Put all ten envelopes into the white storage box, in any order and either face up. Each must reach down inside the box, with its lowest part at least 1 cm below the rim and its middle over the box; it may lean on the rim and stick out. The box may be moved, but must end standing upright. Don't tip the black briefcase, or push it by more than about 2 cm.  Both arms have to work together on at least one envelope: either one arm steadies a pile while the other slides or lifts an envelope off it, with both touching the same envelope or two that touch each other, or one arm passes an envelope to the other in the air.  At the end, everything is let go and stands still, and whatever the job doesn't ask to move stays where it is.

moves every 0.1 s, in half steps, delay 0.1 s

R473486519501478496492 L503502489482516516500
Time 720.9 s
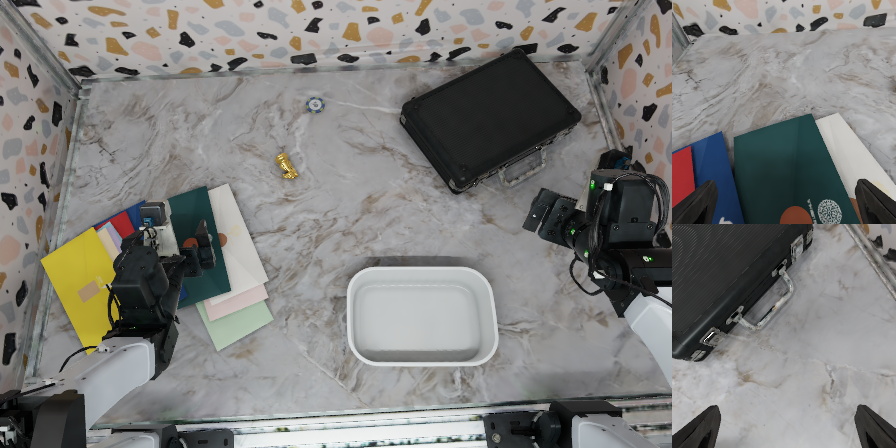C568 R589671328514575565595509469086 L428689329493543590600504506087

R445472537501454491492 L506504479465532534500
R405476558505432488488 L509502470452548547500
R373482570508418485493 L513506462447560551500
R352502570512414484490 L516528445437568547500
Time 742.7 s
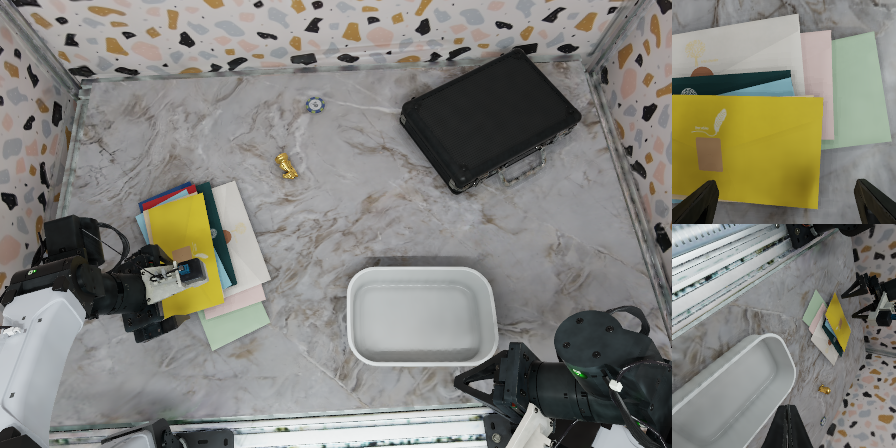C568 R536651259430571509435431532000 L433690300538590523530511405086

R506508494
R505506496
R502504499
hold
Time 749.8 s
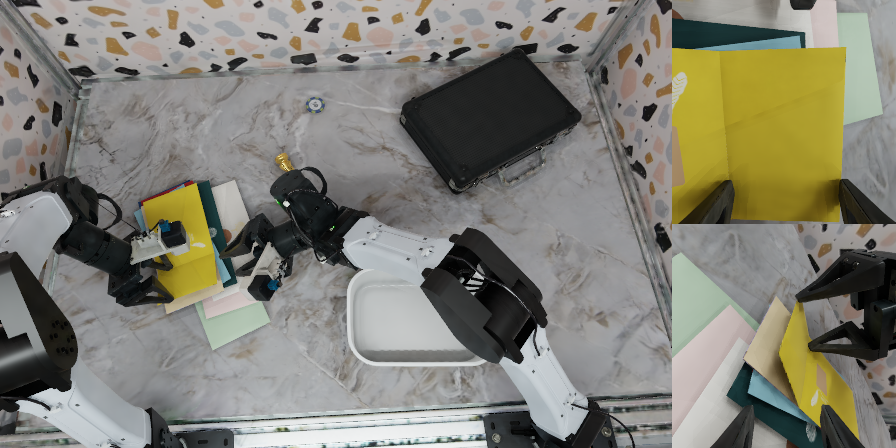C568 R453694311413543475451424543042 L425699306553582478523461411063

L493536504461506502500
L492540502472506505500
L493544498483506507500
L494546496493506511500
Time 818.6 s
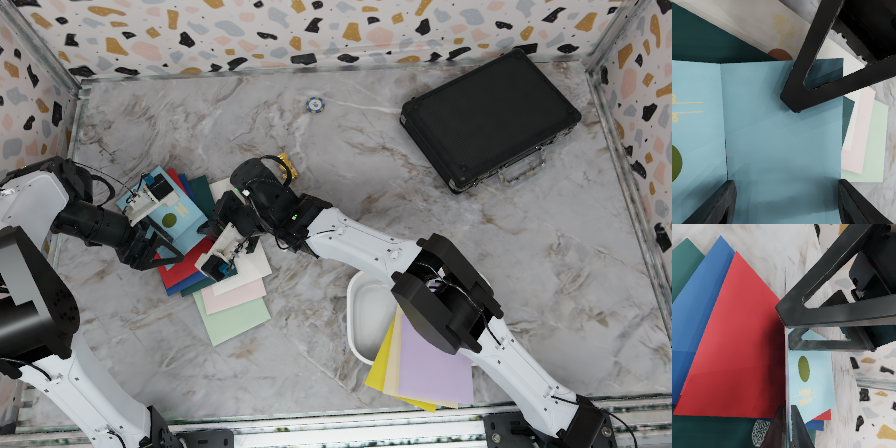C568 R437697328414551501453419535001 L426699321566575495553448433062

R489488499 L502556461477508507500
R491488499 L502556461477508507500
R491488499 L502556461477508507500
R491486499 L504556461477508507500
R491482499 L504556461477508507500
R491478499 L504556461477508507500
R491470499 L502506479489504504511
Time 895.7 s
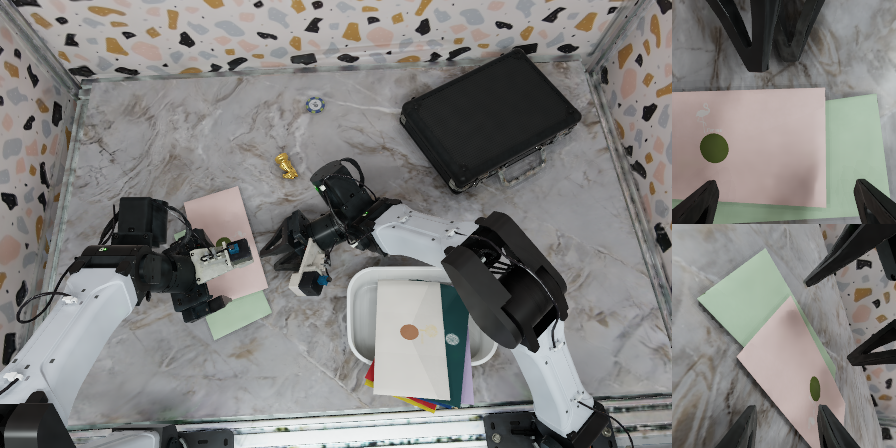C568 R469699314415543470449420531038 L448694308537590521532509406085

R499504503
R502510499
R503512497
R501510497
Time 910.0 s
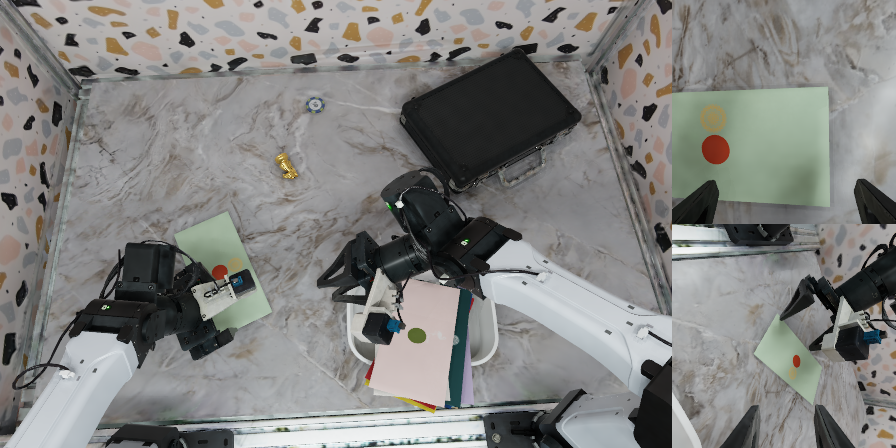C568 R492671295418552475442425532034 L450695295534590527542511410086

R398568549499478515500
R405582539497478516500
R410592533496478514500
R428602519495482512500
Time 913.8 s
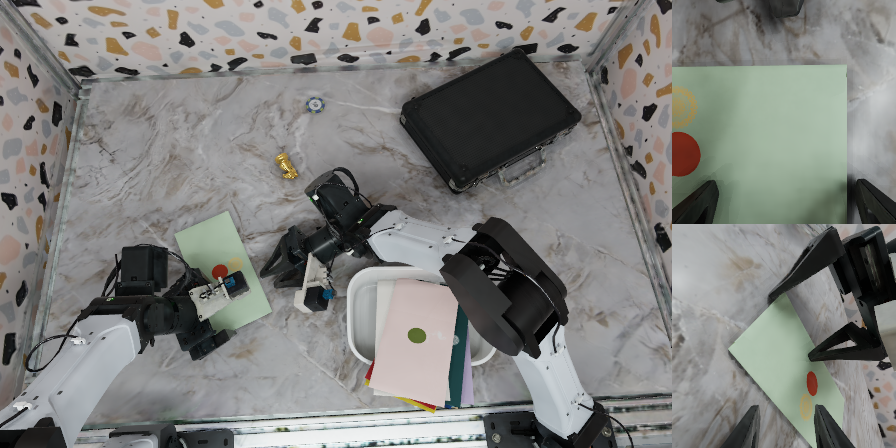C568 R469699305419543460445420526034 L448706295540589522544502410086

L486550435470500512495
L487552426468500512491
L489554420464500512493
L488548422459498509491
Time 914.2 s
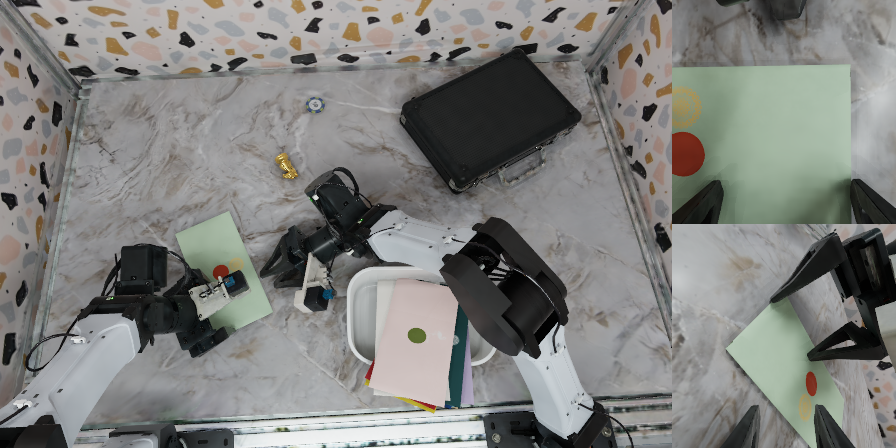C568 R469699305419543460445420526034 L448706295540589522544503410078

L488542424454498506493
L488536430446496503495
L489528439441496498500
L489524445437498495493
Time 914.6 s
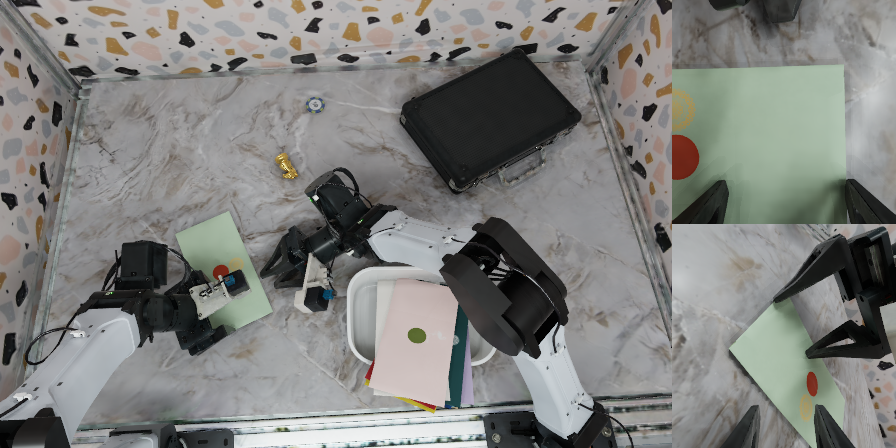C568 R470699305419543460445420526034 L448706295542589517543497410073

L490520449439498492493
L488520457443500491495
L485522465445500492500
L486526469448502494493
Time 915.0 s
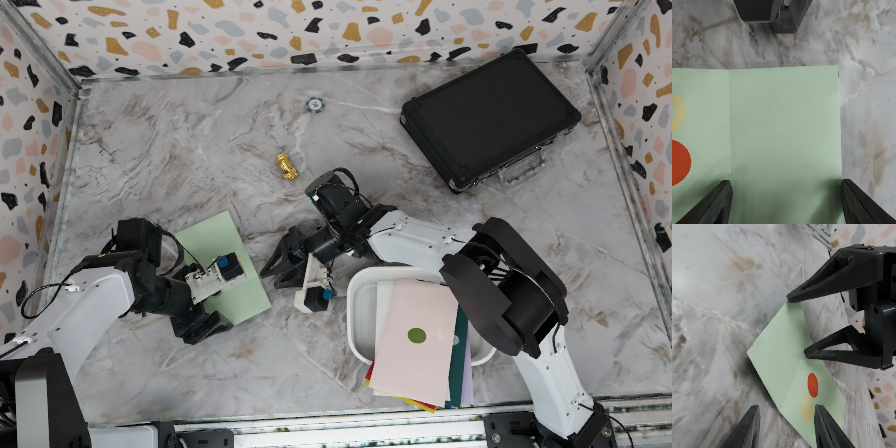C568 R470699305419543460445420526034 L448704296552585497541472413067

L486528471450504495493
L486530475452504494495
L486532481453506492500
L487536479464506499500
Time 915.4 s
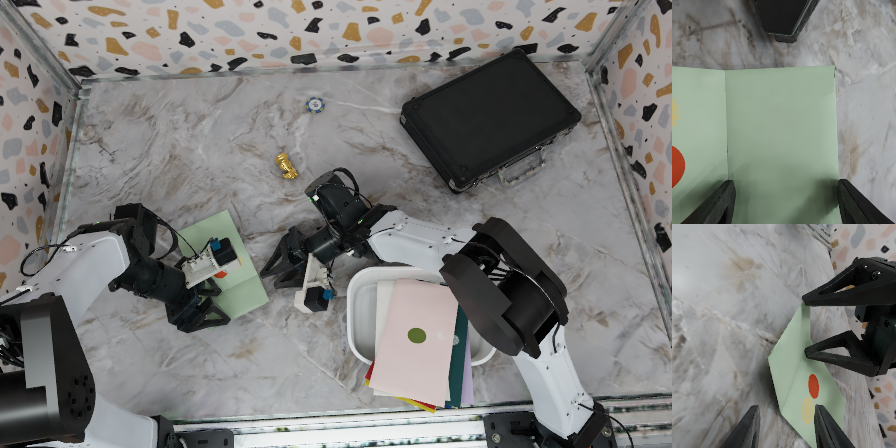C568 R470699305419543460445420526034 L448702296560579484538455419063

L486540477474506504500
L486542475484508509500
L484544478487508511500
L486544477487508513500
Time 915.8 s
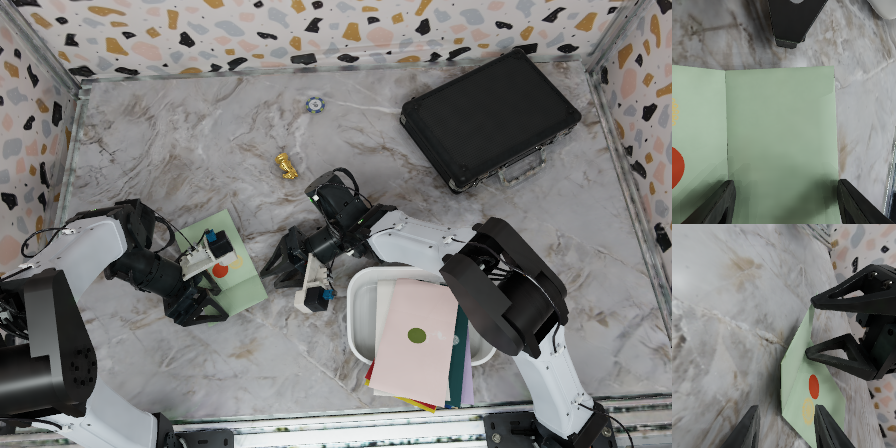C568 R470699305419543460445420526034 L448702297563574479537447423063

L486544477487508513500
L484544478487508513500
L484544478487508513500
R496502495 L484544478487508513500
R494506487 L484544478487508513500
R492508482 L484544478487508513500
R489508478501498502500 L484544478487508513500
R476502476 L484544478487508513500
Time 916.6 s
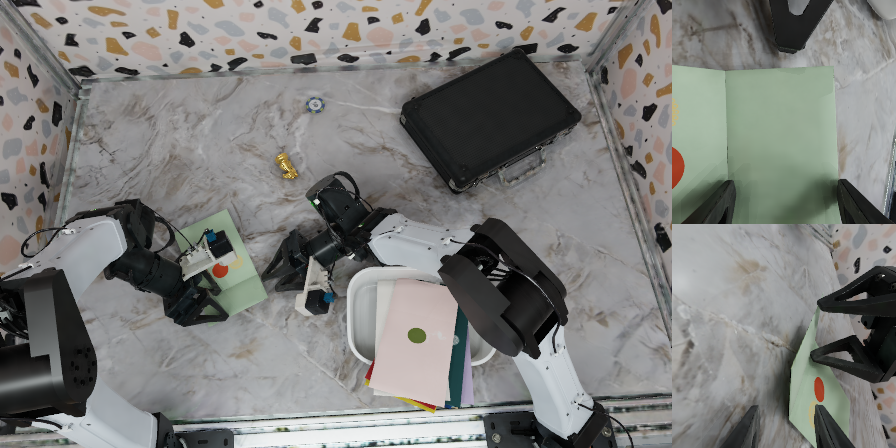C568 R470701304419543459445421527034 L448702297563574479536447423063

R464498480 L484544478487508513500
R458496480 L484544478487508513500
R457496482 L484544478487508513500
R459498490 L484544478487508513500
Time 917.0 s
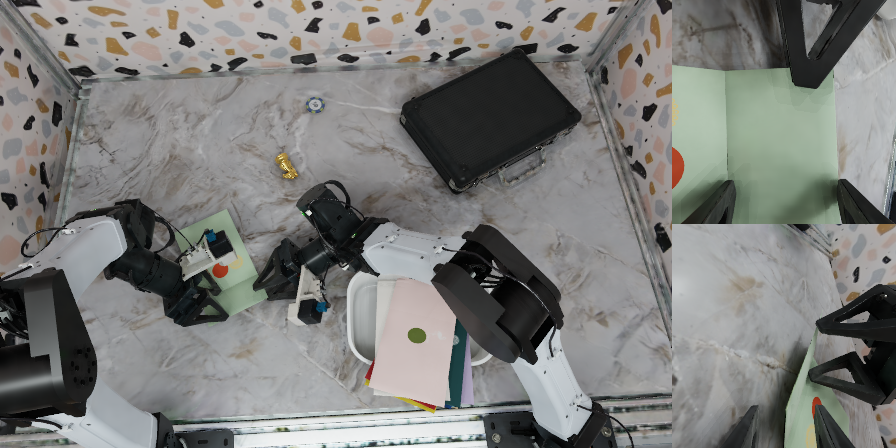C568 R465700299420541457446420525034 L448702297563574479536447423063

R463498497 L484544478487508513500
R470496503504506499500 L484544478487508513500
R475496506504504499500 L484544478487508513500
R479496507504504501466 L484544478487508513500
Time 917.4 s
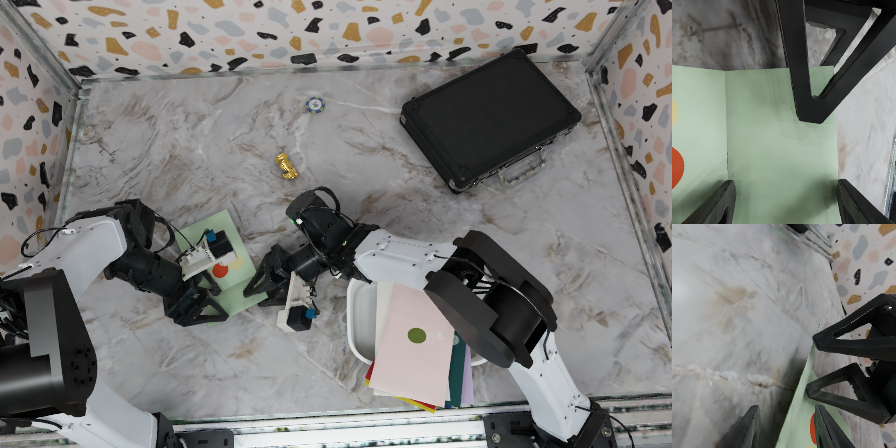C568 R462700297420542458445421526034 L448702297563574479536447423063

R482496508504504501466 L484544478487506513500
R485498505503502501487 L484546478487508513500
R488508495 L486550471483508514500
R490514495499504492500 L488550470483510514500
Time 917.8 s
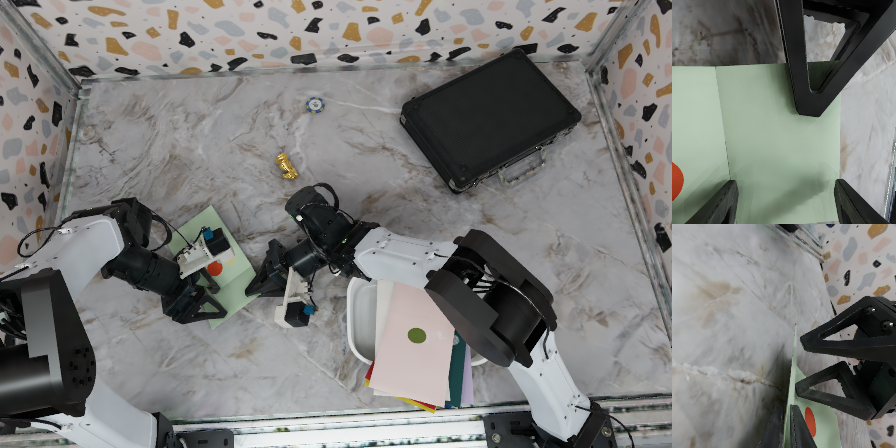C568 R461698299418539459449418525003 L448701298564574480537448423060

R490516495499504492500 L488550470483510514500
R492516494499504492498 L488550470483510514500
R492514494499504490499 L488550470483510514500
R492510494499504490499 L488550470483508514500
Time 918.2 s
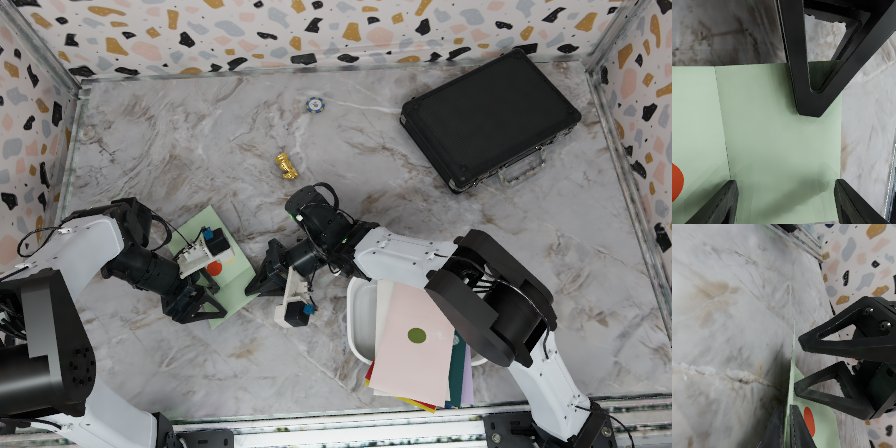C568 R461698299418539459449418525003 L448701298564574480537448423060

R492502494499504490499 L493504479490506507514
R492492494501504489499 L499458490496502501514
R496462495501504491499 L482434485499502503521
R503440495499504490500 L466416479499502503513
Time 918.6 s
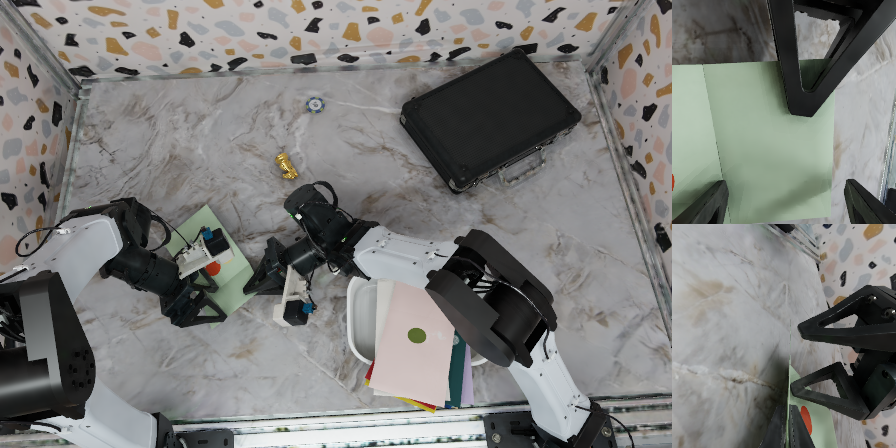C568 R460696299417539459449417524002 L447699297563575480537448423079

R508414499499504490500 L474426477498502501507
R509392503500502494500 L485448473493504498500
R521380514 L502474472491506497500
R537378524506502500500 L503482478491506497500
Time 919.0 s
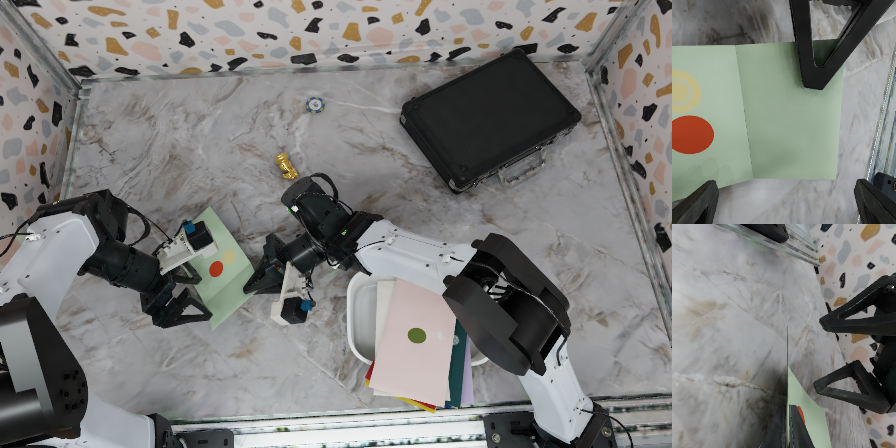C568 R462688298419542458445421527001 L443691297562576483539451422086

R567386525 L505484484493504498500
R594394531504504501500 L504484486493504498500
R602398497505508496500 L503486489495502497500
R598404458508510493500 L502488493
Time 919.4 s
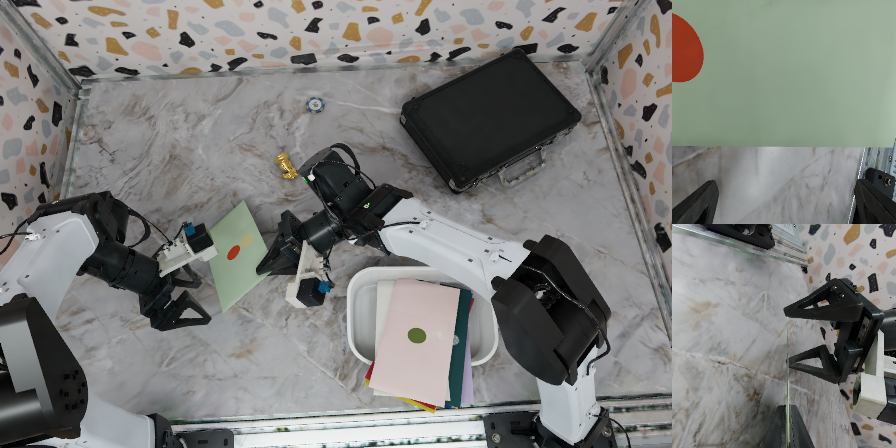C568 R473673304418544463445421528001 L443690295563575479537448423086

R600414418509512489500 L503494495
R598420406511514488500 L502496499
R602436406511520488500
R604448412510522486500
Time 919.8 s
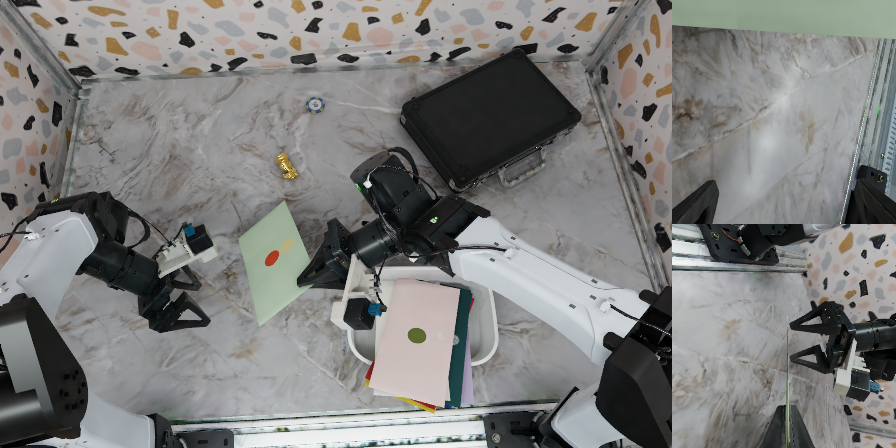C568 R490660290418548469444422528001 L443689294563575478536447424086

R605464416508524487500
R607472420508526487500
R611486420506528486500
R613492422506528486500
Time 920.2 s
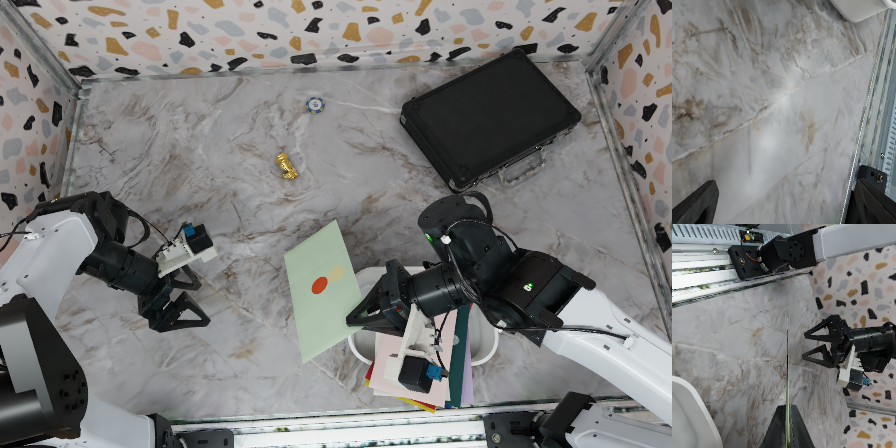C568 R508654275417553481444423530001 L443689294563575478536447423086

R619504424504530486500
R621516425504532486500
R622522429501534485500
R622524434501536485500
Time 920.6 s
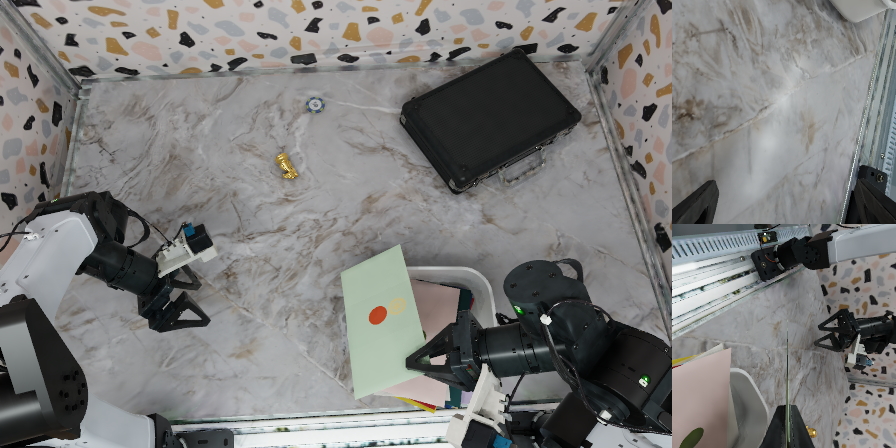C568 R526653262416555495447422533001 L443689294563575478536447423086

R584522460498528486500
R549526482496520487500
R519524500494512487500
R509514503498508492500
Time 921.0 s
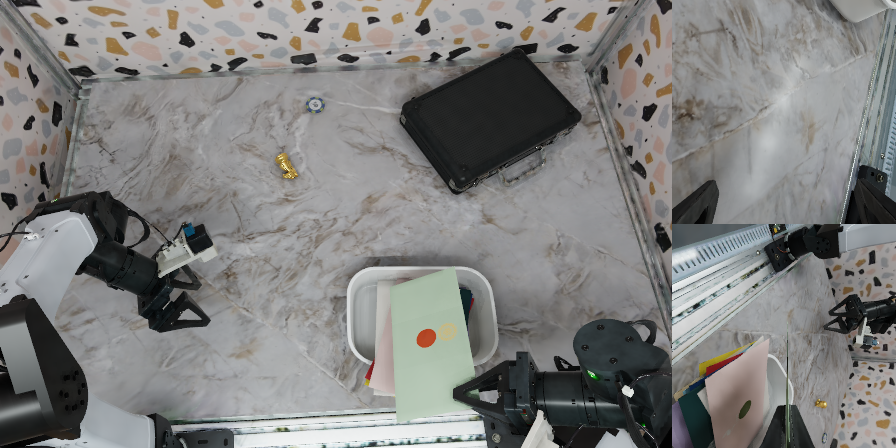C568 R536655256419558503447424538001 L443689294563575478536447423086

R506502504501506497500
R504498505
R503498503
R503496501
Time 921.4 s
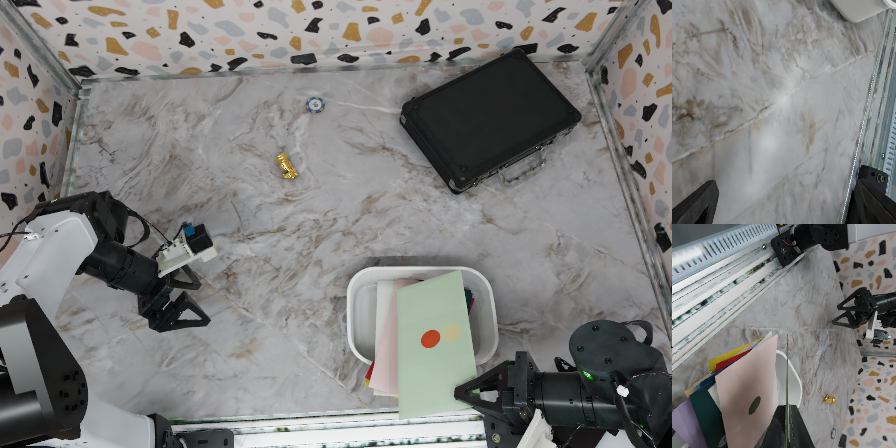C568 R537655256420559505447425540001 L443689294563575478536447423086

R502496499
R500496500
hold
hold
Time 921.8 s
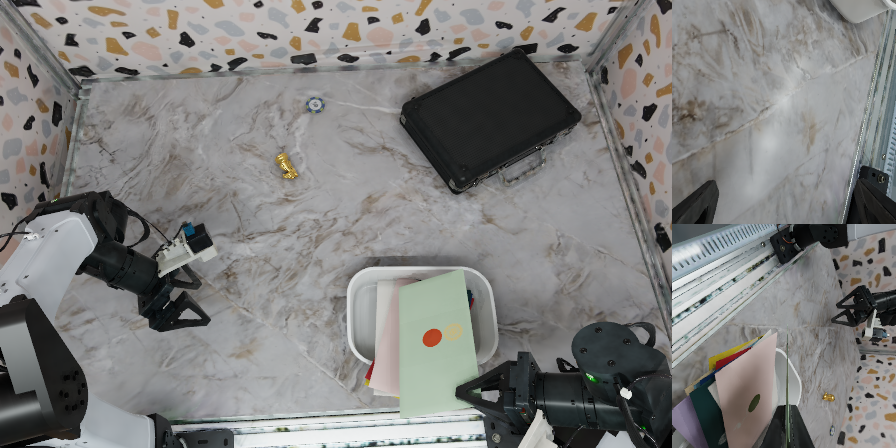C568 R537655256420559506447425540001 L443689295563575479536447423086

hold
R498518507
R499540515
R498560520
R497560522
R492532513504494507534
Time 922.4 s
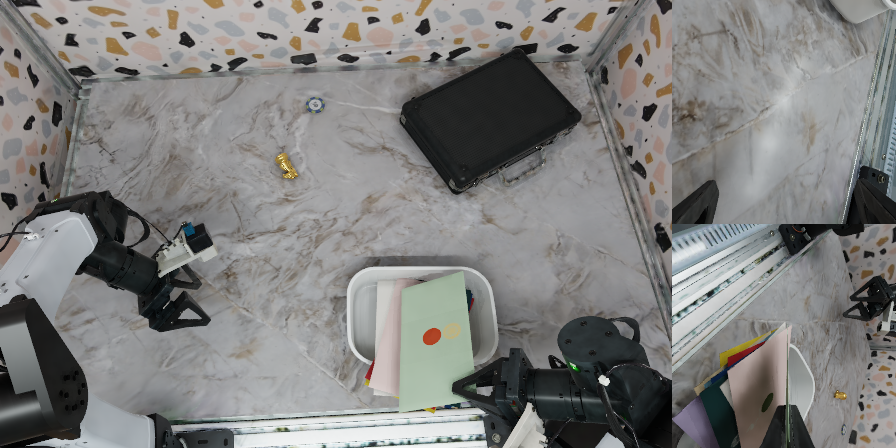C568 R538663259422562506446427542001 L443689295563575479536447423086

R490506507507492508534
R490490501507492508522
R492490501504494507500
R494494500502496506500
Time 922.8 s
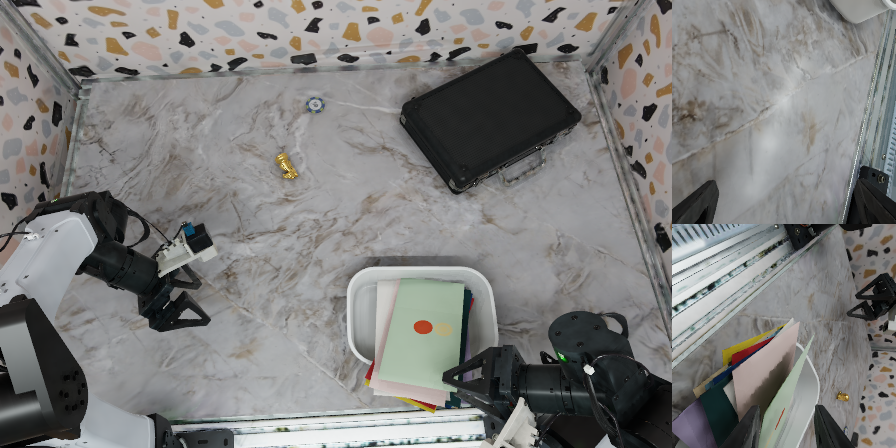C568 R537666260421561506446426541034 L443689295563575479536447423086

R496494499501496504500
R514484485
R530474469
R544462454
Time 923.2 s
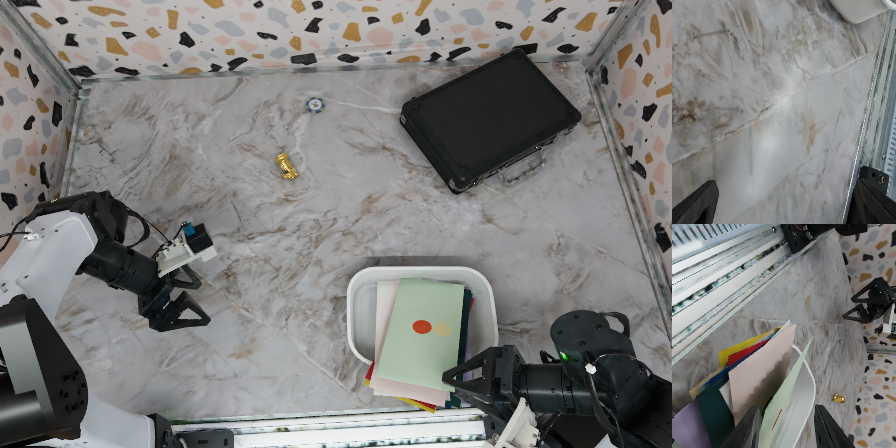C568 R538665260420559506447425539034 L443689295563575479536447423086

R551456444
R539454452495496497513
R523454461492494496513
R510450467492490496520
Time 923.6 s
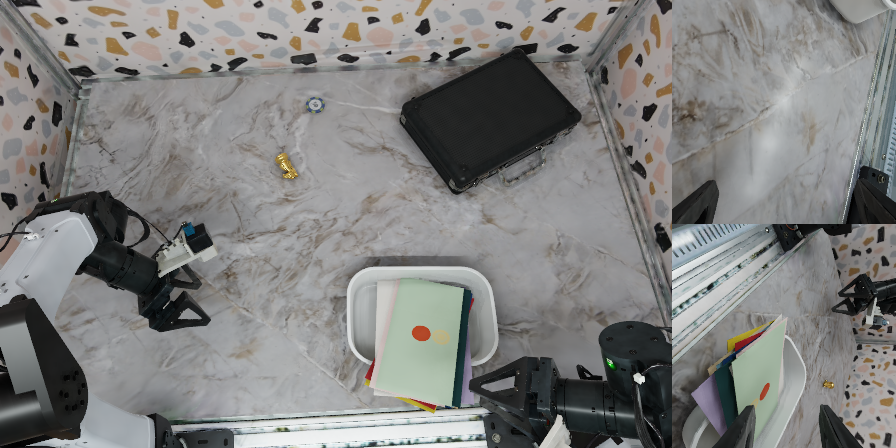C568 R544657256419557511450422538044 L443689295563575479536447423086

R505448477490492495514
R503468484490496495507
R504486486491496497500
R505502488492500496500
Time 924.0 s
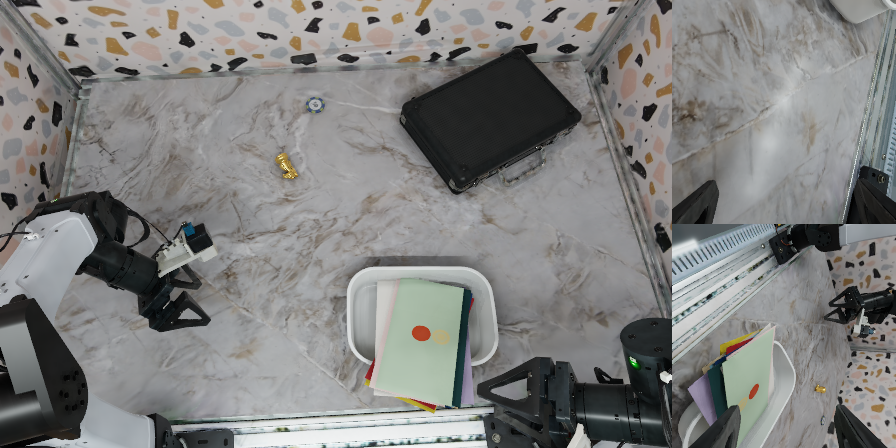C568 R544649254419558508448423536060 L443689295563575479536447423086

R505502488492498496500
R503500491493500498500
R504500492495502497500
R503498495
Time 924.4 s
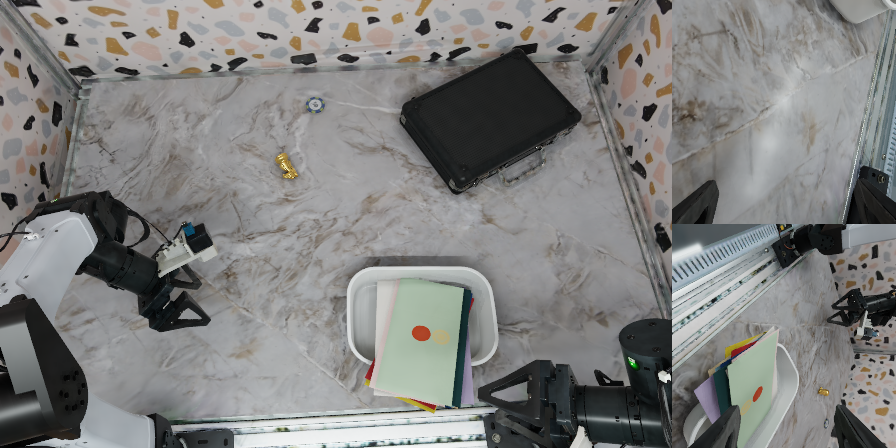C568 R545650253419559506448424538060 L443689295563575479536447423086

hold
hold
hold
hold
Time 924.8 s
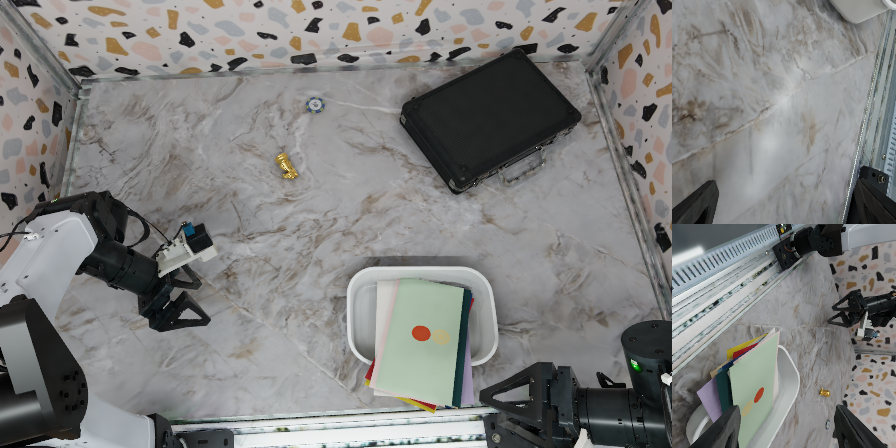C568 R545649252419559506447424538060 L443689295563575479536447423086

hold
hold
hold
hold
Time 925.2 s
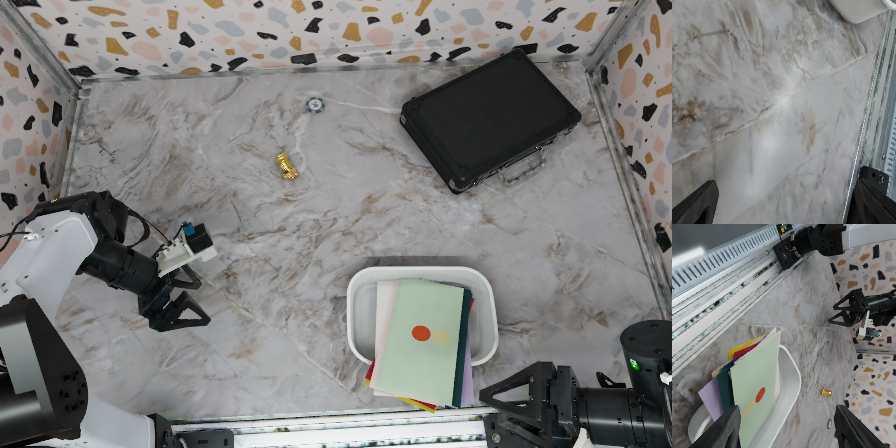C568 R545649252419559506447424539060 L443689295563575479536447423086

hold
hold
hold
hold
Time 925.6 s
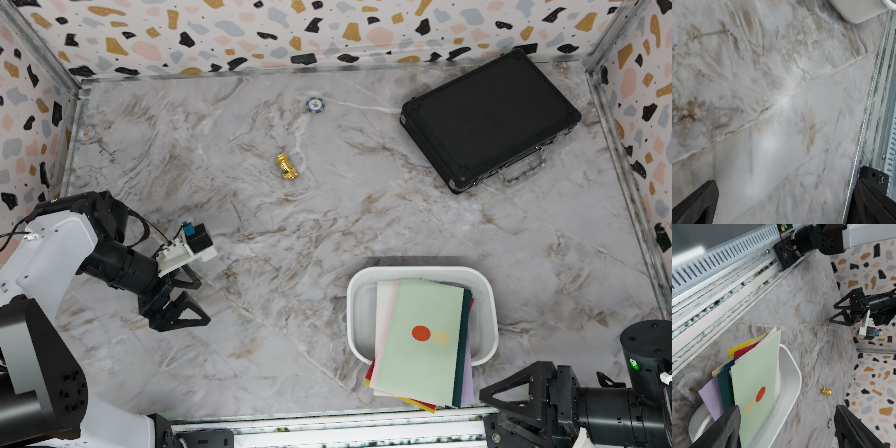C568 R545649252420559506447425539060 L443689295563575479536447423086

hold
hold
hold
hold
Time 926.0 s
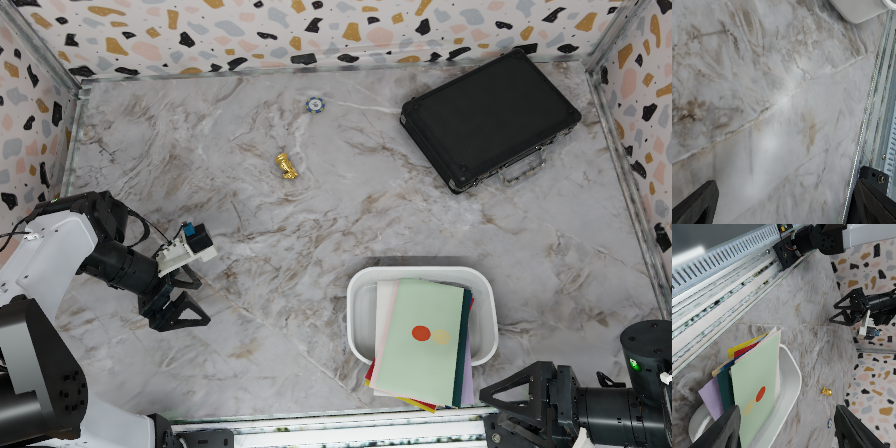C568 R545649252420559506447425539060 L443689295563575479536447423086

done
